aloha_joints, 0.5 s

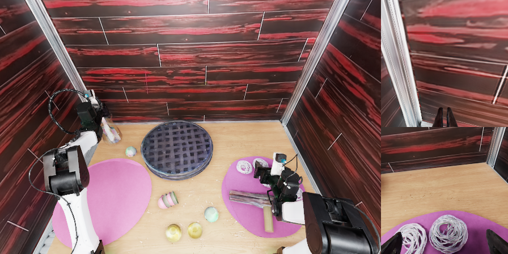R joints -11 89 17 57 -9 4, 377 -344 99, 96 -2 -26, -4 -99 -9, 94. L joints 14 129 100 27 -1 -1, 649 465 246, 97 24 -3, 24 -97 0, 6. Camera -75 -27 796, 70 3 -71, 2 -100 -3
[0.244, 2.252, 1.747, 0.467, -0.012, -0.013, 0.07, -0.186, 1.558, 0.298, 0.993, -0.158, 0.065, 1.00]

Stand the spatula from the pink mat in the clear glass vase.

[0.245, 2.264, 1.735, 0.487, -0.010, -0.006, 0.25, -0.186, 1.558, 0.298, 0.993, -0.158, 0.065, 1.00]
